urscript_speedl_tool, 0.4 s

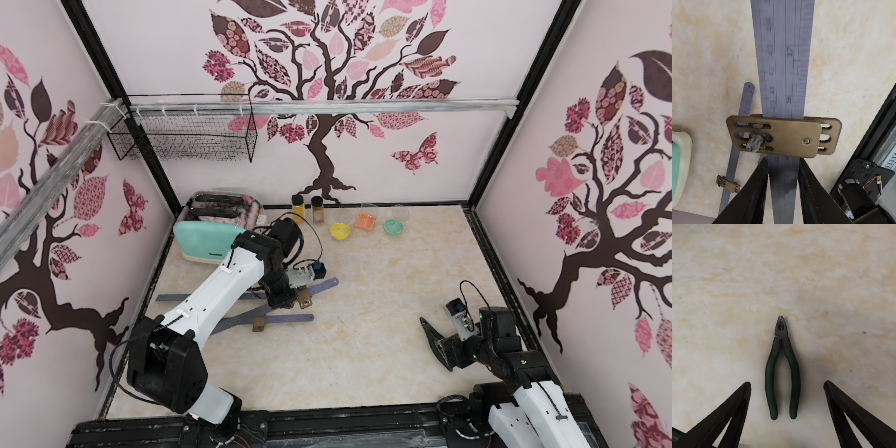R 318 812 326, -23 81 54, 91 -2 41, 74. L -111 729 394, 16 98 7, 34 1 -94, 27. Camera 889, 1 74 67, 100 -2 0

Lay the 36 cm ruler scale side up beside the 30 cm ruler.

speedl(in_tool([-0.002, 0.000, 0.000, 0.01, 0.00, -0.01]), a=5) # right
rq_move(44) # right
speedl(in_tool([-0.085, 0.035, 0.070, -0.08, -0.20, 0.26]), a=5) # left
rq_move(255) # left
